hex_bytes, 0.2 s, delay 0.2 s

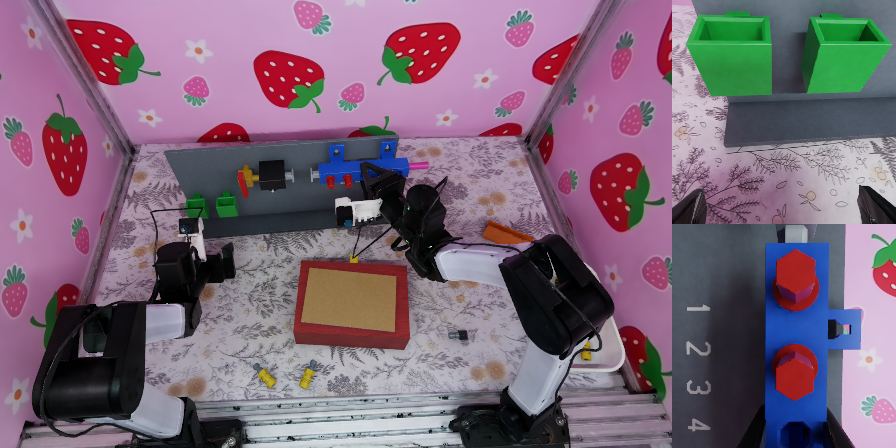R 68 666 564, -51 3 86, -1 -100 3, 30. L -280 811 459, 1 51 86, 100 -4 2, 93. Camera 874, 1 84 55, 100 -1 0

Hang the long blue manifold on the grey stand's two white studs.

7FA805815800800800FFF800800800800800800000
